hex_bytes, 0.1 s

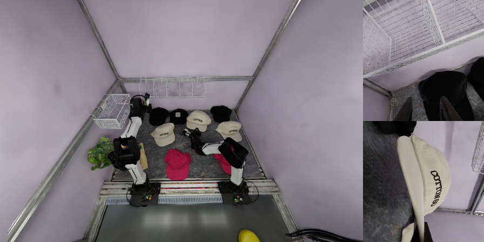R 134 754 523, 19 19 96, 12 -98 17, 4. L -278 598 673, 8 35 93, 93 31 -19, 31. Camera 872, 0 77 63, 100 0 0

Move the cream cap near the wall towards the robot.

7E27B478A8298637D4FFF800800800800800800A89
